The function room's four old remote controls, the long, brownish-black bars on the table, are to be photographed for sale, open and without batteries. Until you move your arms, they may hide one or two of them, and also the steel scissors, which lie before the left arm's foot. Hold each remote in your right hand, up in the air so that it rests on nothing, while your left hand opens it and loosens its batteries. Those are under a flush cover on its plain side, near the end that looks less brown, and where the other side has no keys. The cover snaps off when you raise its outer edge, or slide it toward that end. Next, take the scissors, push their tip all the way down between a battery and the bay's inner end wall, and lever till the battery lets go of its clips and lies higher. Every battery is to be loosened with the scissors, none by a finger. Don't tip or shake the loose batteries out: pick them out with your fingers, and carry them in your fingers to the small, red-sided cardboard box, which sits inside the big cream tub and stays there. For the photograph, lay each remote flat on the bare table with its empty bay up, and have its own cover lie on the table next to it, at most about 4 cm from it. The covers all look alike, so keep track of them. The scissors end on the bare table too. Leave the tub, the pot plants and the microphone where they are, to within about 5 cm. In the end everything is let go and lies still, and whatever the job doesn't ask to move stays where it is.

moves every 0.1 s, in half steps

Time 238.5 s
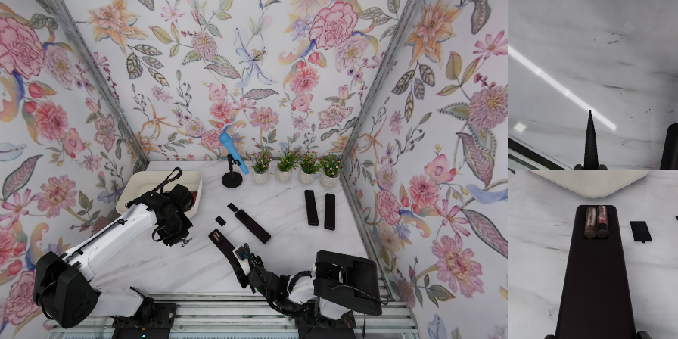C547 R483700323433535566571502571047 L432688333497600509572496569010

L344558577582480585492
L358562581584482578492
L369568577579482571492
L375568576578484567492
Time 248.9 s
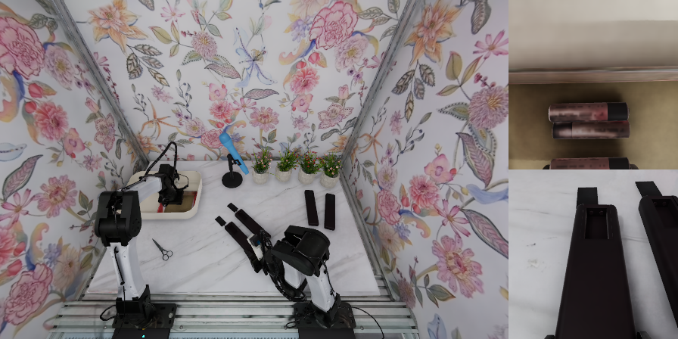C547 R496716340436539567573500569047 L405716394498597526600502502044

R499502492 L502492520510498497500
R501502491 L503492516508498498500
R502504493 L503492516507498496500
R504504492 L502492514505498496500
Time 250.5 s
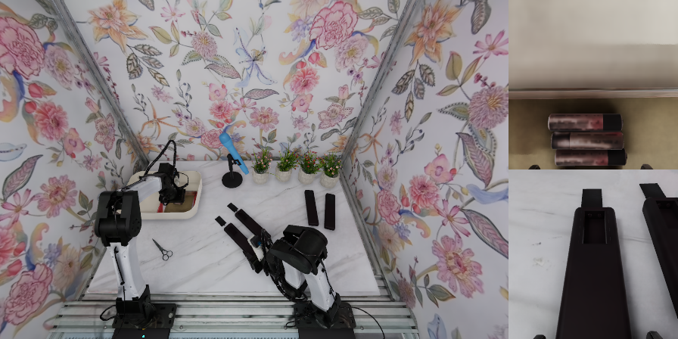C547 R496715339435537566571501570059 L406715396499596529600500503060

R499438498 L499414498
R514416504497504499500 L501376496
R532428507491508492500 L500356487
R583496522477524480500 L517358455492510502500
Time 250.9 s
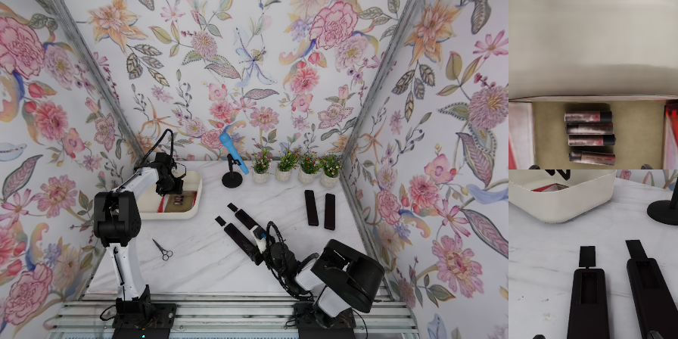C547 R497695342434526571573502568059 L406700400499595531600500503060

R620542540469534474500 L535370426488520502500
R642566551465542476500 L562416386480536502500
R647566547464544480500 L585456364474550504500
R641554541468540485500 L598486353472558505500
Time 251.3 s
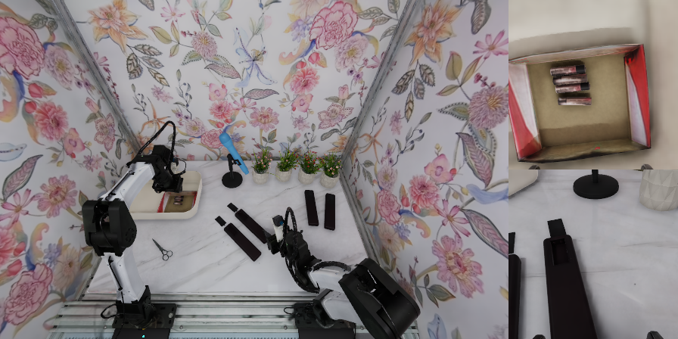C547 R521698353457538582589502546059 L414687388502597525599501489060

R637544542471540488500 L597502351470562505500
R634534545474538491500 L589504356472560505500
R628524552477538493500 L585500359476560503500
R624514559479538494500 L583496360476560503500
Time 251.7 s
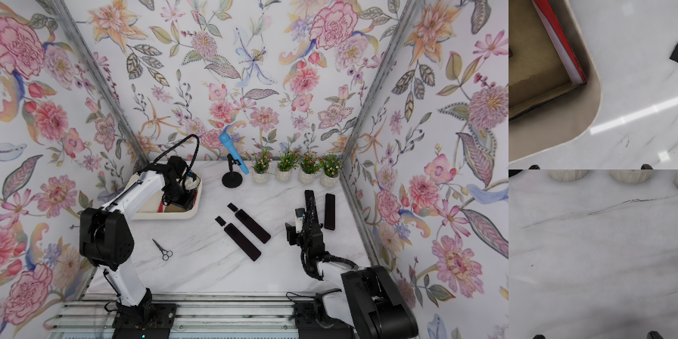C547 R545702362482548586598502519059 L430688369506599511592499460060

R624514559480538496500 L583496358476560503500
R628514558482538495500 L583498358476560503500
R630514557482540495500 L580500355474558504500
R581510537486526496500 L548498394480540504500
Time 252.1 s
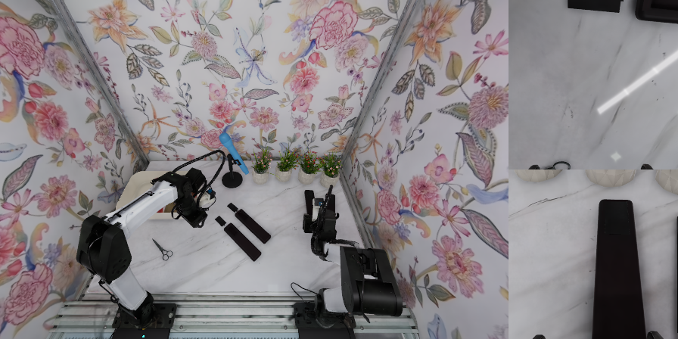C547 R567704372503554584600501495059 L445689350505600499575495434060

R535506518489512499500 L516494432488522502500
R504504501491502499500 L490494463492508502500
R499506498494500500500 L485494471494506502500
L485492473496506501500
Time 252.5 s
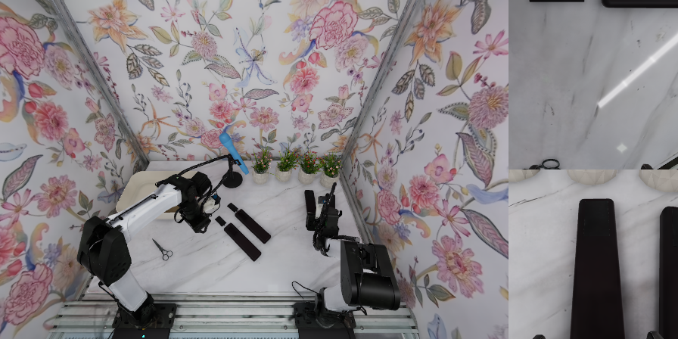C547 R570705373506556583600501493059 L447689347505600496572494431060

L488492475496504501500
L489494478
L494496487
L498502492
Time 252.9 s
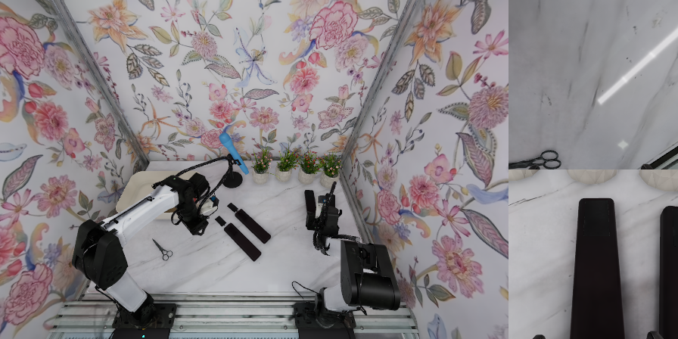C547 R570705373506557582600501493059 L446688344504600495571494430060

L499502496
hold
hold
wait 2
R500518519
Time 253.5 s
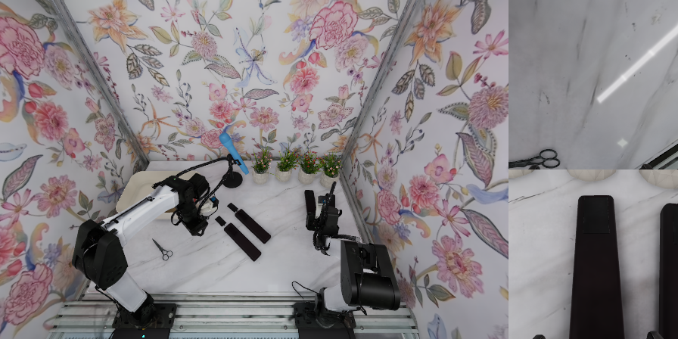C547 R570705373506558582600501493059 L446688344504600494571493430060

R500540538500498500500
R498554540
R497548537
R498526526512498498500
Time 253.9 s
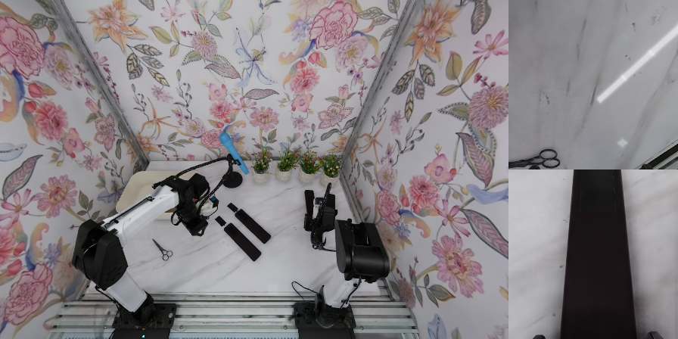C547 R570716377505562578600501493059 L446688344504600494571493430060

R498514521514498498500
R499504517514498498500
R499506511510500499500
R497506503506500500500
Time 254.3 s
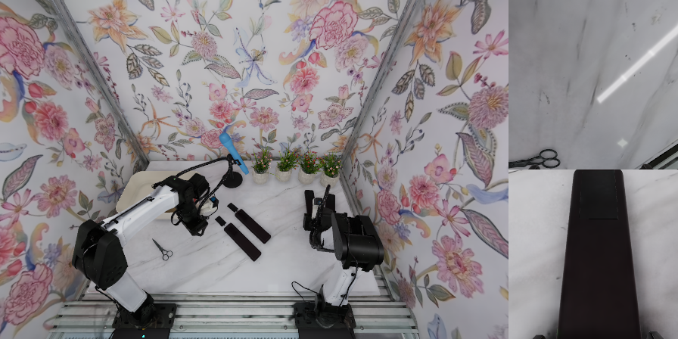C547 R570718379505559581600500493059 L446688344504600495571493430060

R497506499
R496506495
R498506494
R498506494
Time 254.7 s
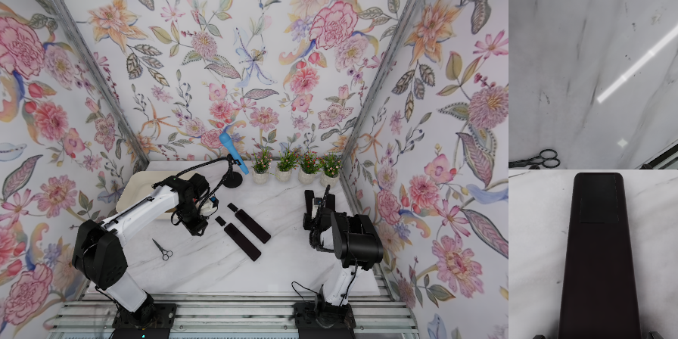C547 R570718380505557582600500493059 L446688344504600495571493430060

R498508494
R498508492
R498508492
R498506492
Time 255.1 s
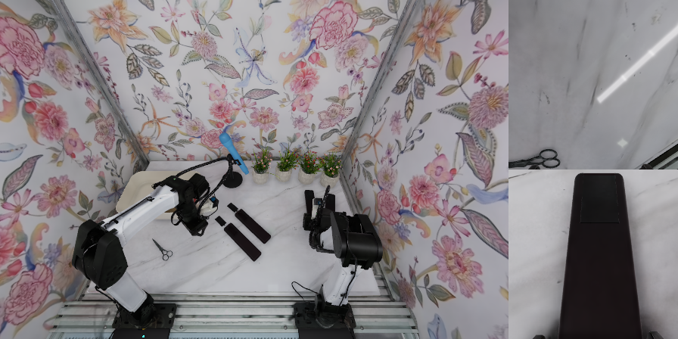C547 R570718380505557582600500494059 L446688344504600495571493430060

R498506494
R499506496
R499506496
R499506496
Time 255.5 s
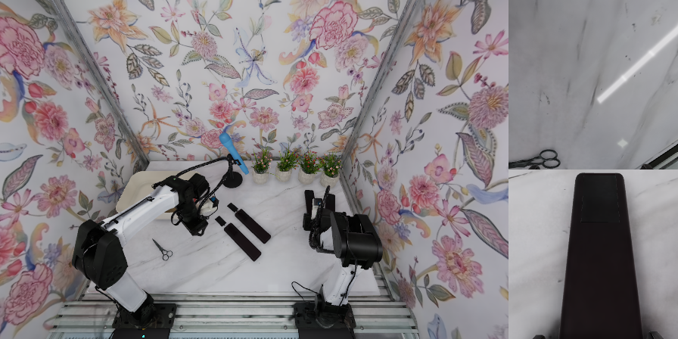C547 R570718380505556582600500494059 L446688344504600495571493430060

R499502496498500501460 L500500500500500500523
R499500496496500501460 L500500500500500500523
R499500496496500501460 L500500500500500500512
R499500496496500501460
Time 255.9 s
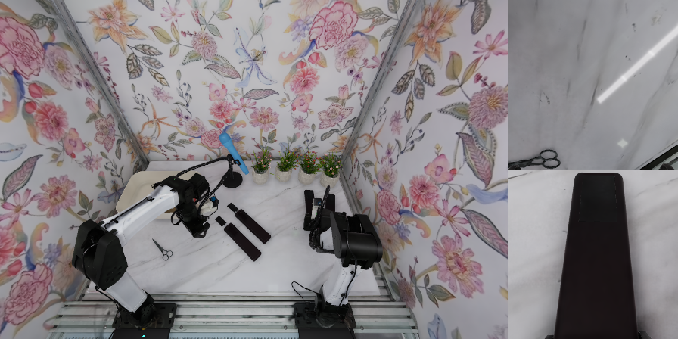C547 R570718380506556582600500493046 L446688344504600495571493430082

R499500496496500501460
hold
R501458496
R499414496
R497376499
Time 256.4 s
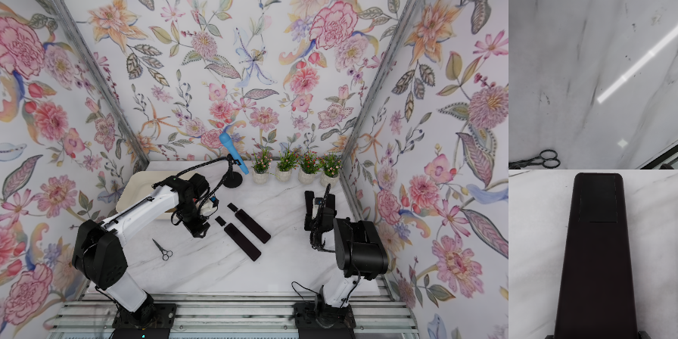C547 R570715377505560580600500493046 L446688344504600495571493430082

R497352509506498500490
R464370493506486500490
R432402463503476501490
R396448437500464500490
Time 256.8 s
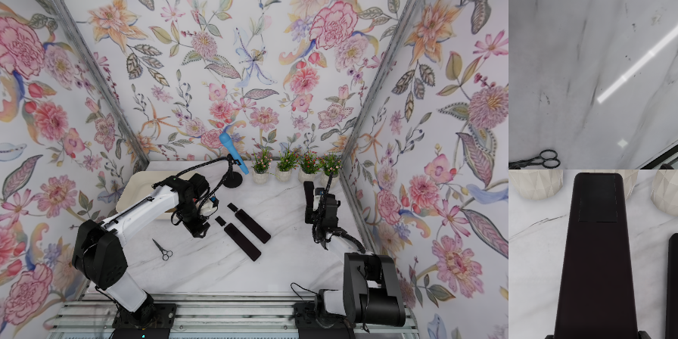C547 R566695376502557582600500497046 L446688344504600495571493430082

R380472425500458500490
R373492419503456501490
R372496421504456501490
R374486427509456501490
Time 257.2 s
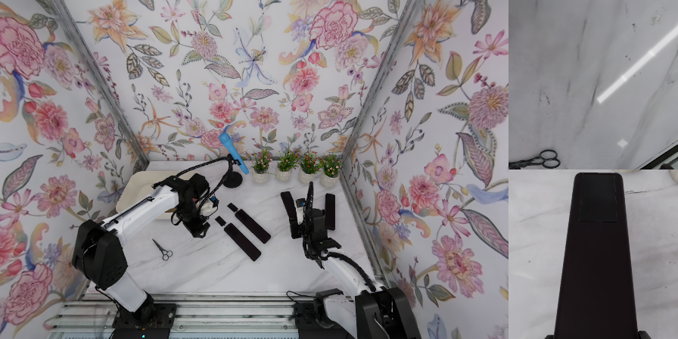C547 R542695359479561577597500526046 L446688344504600495571493430082

R377476430512458505490
R380474433514462504490
R383474435513464506490
R383476435513466506490
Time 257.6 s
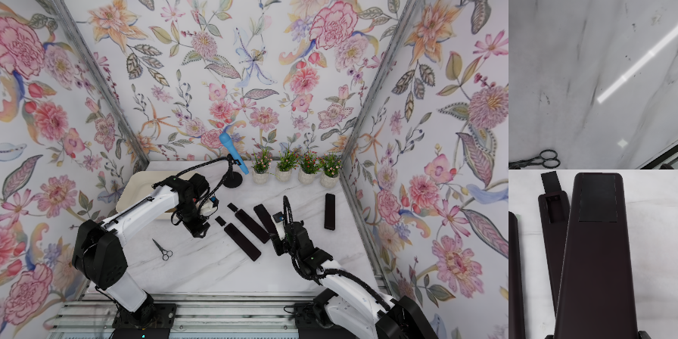C547 R522696346461560569587500549046 L446688344504600495571493430082

R386476438513470508490
R384474440514472510490
R382474445512474511490
R390480457513484515490
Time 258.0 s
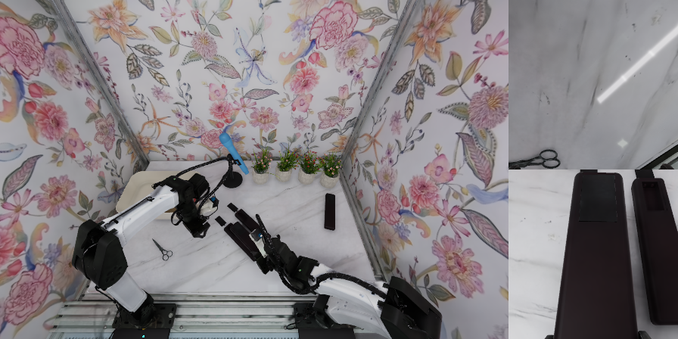C547 R504700331447563557573499569046 L446688344504600495571493430082

R392478469514494519490
R393474482518504524490 L530510495
R393470486517510528490 L560520491
R416452506519514532490 L586530487
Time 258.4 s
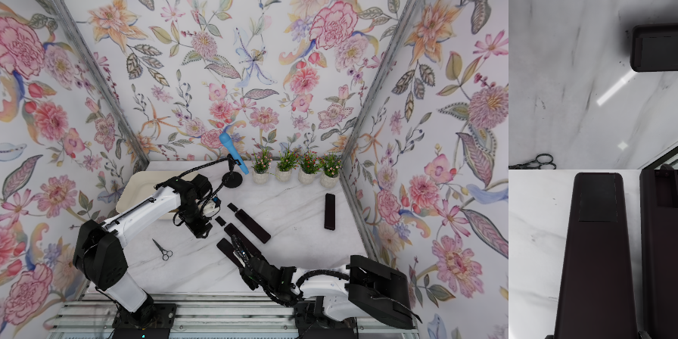C547 R490709319446567552565494576046 L450688343505600496570494429082

R438436524517516532490 L598538485
R457426537515516533490 L568534495
R463432535514512529490 L538520507498494501500
R467440529510510526490 L517506514502494499500
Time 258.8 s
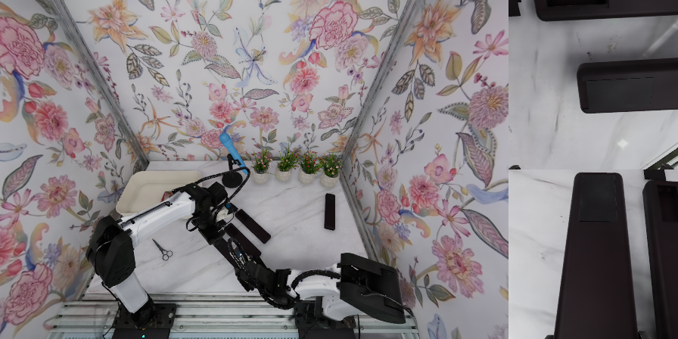C547 R487707319445562555568496573046 L459693340504600494569493428082

R468444525510508524490 L511502513
R473452521509506520490 L510504512
R482464516507504515490 L510504512
R490480509505502509490 L507504508
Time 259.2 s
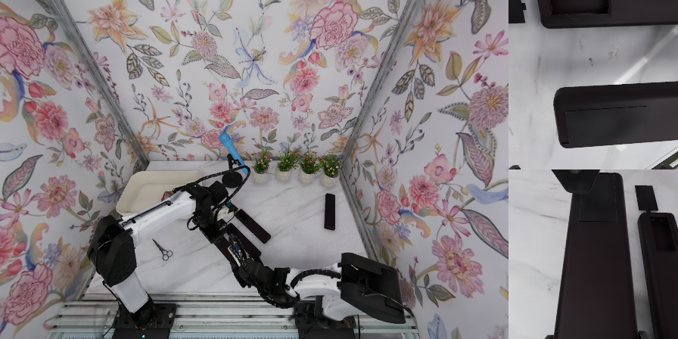C547 R484702322442556559570499571046 L460692341505600495570493429082

R497492505 L504504505
R498496501
hold
hold
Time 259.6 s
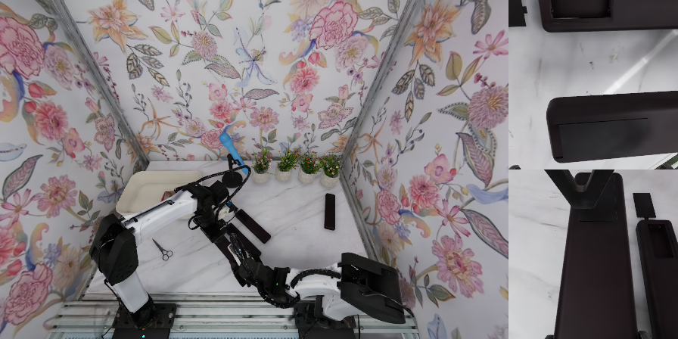C547 R483701323441554560571499571046 L461693341505600495570493429082

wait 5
L505522490495500506500
L511544482493502511500
L508550485493502511500
L503546491495500506500
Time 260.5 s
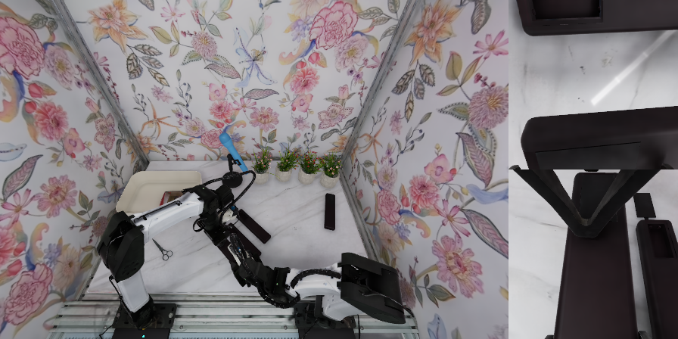C547 R483701322441554560571499571046 L463698340501600492569493428082

L492536496
L491534499
L486528502
R496492501 L481522506
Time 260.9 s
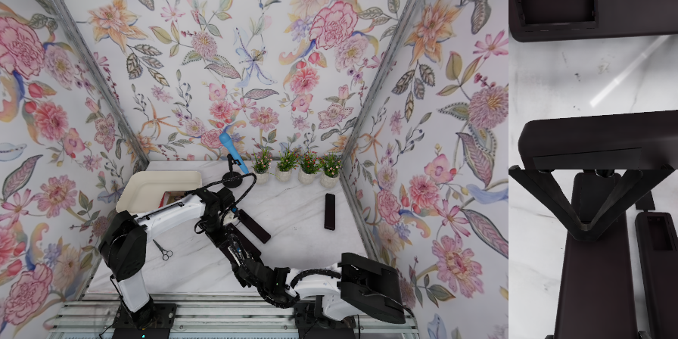C547 R484702322442556559571498571046 L464700340502600492569492428082

R494490502 L477520507
R494490502 L474518510
R494490500 L472518511500500506500
R494490500 L472518511500502506500
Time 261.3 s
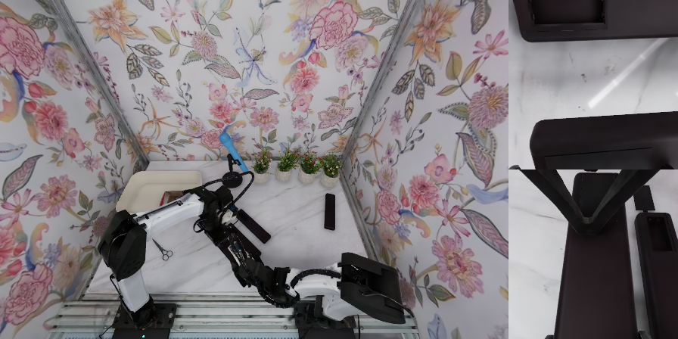C547 R484702322442556559571498571046 L463700341504600492570491429082

R494492500 L470518512500502506500
R496492499 L471516514501502508500
R496492501 L469514514501502508500
R496492501 L471510514501502508500
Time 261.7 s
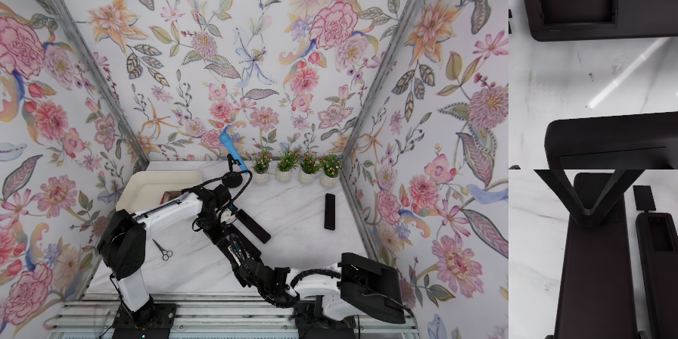C547 R484702322442556559570498571046 L461700342504600492570491429082

R496492501 L471506514501502508500
R496492501 L471502514501502508500
R499494503 L473506513501502508500
L475508512501500508500
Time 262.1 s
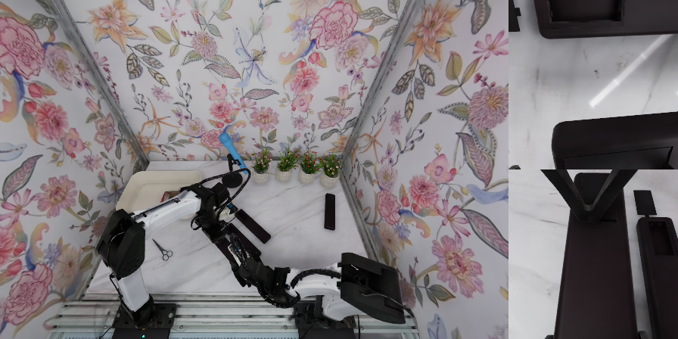C547 R484701322441555559570499571046 L460699343504600491570491429082

L478512509501500508500
L480512509501500508500
L481512506501502508500
L481512506501502508500
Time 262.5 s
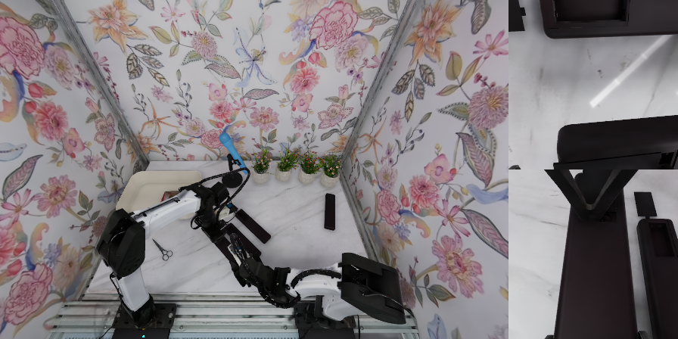C547 R484701322440554559570499571046 L460699343504600491570491429082

L483512505501502508500
L484510503500502506500
L484508503502500506500
L484508503502500506500
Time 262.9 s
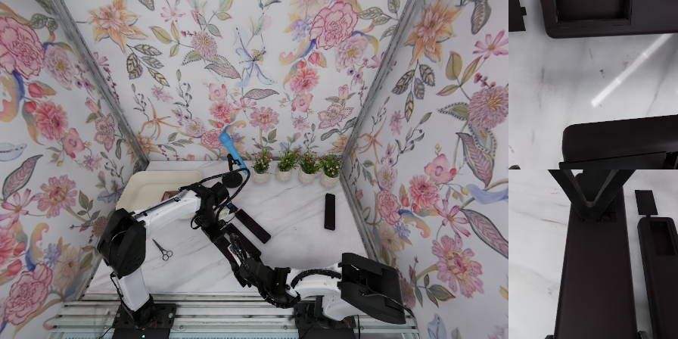C547 R484701322441555559570499571046 L459699344503600491570492429082

L486508502502500506500
L492506496
R499496503 L498504492
R499496503 L499502492
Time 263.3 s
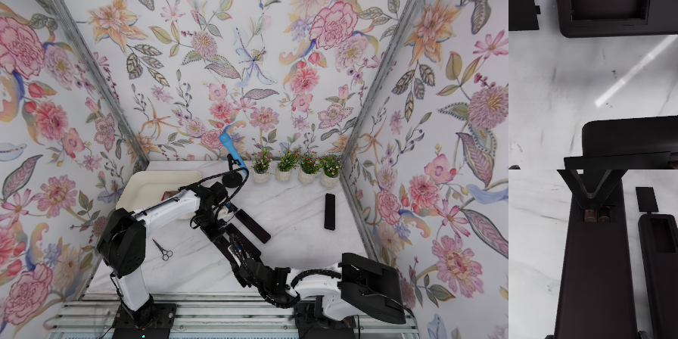C547 R484702322441556559570499572046 L458700345501600493570494429082

R499494503 L499502492
R499494504 L499500492
R499494504 L499500492
R499494504 L499500492
R497494503 L498500492
R499494503 L498500494
R499494504 L498500494
R497494505 L500500494
R499494504 L498500494
R497494505 L498500494
R497494505 L498500494
R499494504 L501498496
R499494504 L501498496
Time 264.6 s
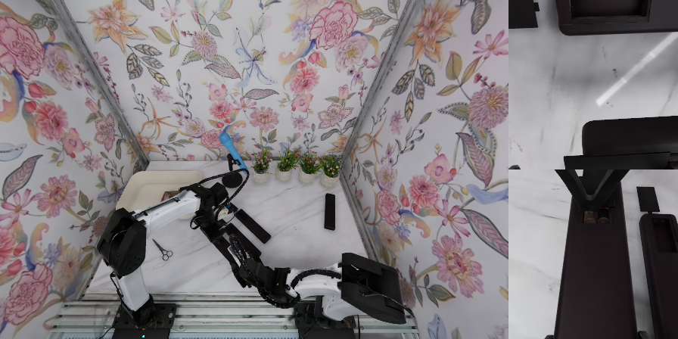C547 R484702322441556558569499572047 L457700345500600493570495429082

R499494504 L501498496
R499496504 L501498496
R499496504 L501498496
R499496504 L508500506498500494500
R499496504 L515502514499498490500
R499496504 L514502517500498485500
R499496504 L513504521500498481500
R499496504 L512504519502500480500
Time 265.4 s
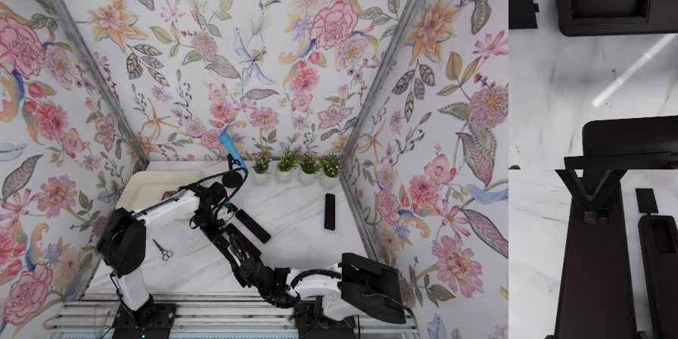C547 R484702322441555559570499572047 L457700345503600492570492430082

L512504519503500484500
L512502517505502488500
L512500517506502492500
L512500517506502492500
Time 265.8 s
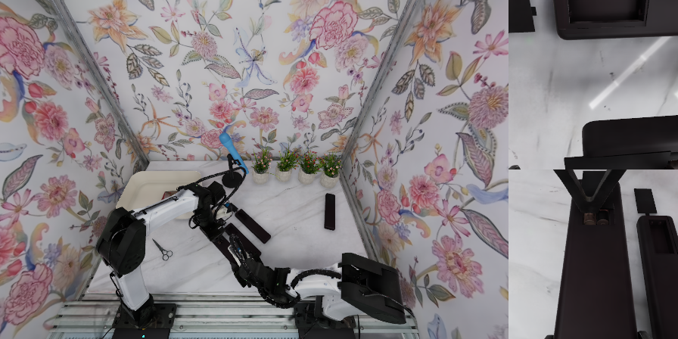C547 R484701322441555559570498571047 L458701345506599491570489430082

L511500515506500492500
L509500514506500492500
L508500512505500494500
R497500497 L507498510
